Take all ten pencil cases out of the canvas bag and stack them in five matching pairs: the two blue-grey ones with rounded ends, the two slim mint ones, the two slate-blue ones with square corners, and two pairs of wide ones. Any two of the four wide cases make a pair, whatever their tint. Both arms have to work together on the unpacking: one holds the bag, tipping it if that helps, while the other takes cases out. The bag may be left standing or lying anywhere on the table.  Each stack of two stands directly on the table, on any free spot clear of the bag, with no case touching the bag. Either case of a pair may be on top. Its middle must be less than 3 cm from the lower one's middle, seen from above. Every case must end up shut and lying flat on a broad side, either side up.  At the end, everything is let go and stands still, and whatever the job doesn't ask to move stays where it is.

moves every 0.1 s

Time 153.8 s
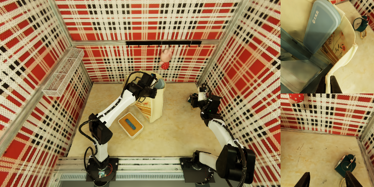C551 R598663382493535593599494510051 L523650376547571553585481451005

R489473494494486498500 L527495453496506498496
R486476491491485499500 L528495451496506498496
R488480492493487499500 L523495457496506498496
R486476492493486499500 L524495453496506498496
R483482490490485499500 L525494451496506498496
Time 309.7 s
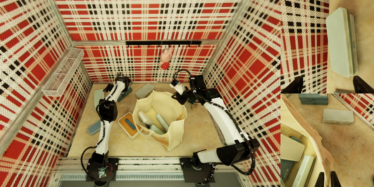C551 R552649368452572550567493574009 L430680402417553520554584502072

L543452476489525497500
L542458475489526497500
L542465474488526497500
L542470472487527497481
L542470472488527497481
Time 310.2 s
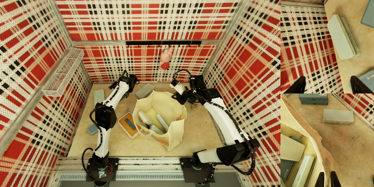C551 R552649368452572550567493574009 L445662392425554538549584476059

L540472471488528497489
L540472470489528497500
L538474469489528497500
L538475469489528497500
L537478468488529497500
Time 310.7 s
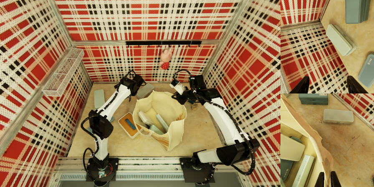C551 R552649368452572550567493574009 L458650381440558554537581454054

L536480467488529498500
L535482465488529499500
L534483464488530499500
L533485464489530499500
L532487463489530499500
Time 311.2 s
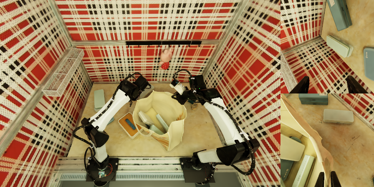C551 R552649368452572550567493574009 L470640370458563566517577438054

L533489463489530500500
L533491463489530500500
L533494464489531500500
L533493464489531500500
L533494463489530500500
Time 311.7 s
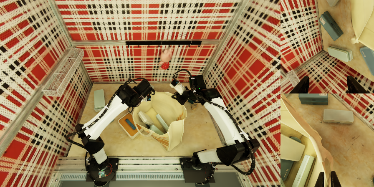C551 R552649368452572550567493574009 L481636358477568570492570429054

L534496463489530500500
L534502464488530500500
L533507465487530500500
L534516467485528502500
L535525469484526504500
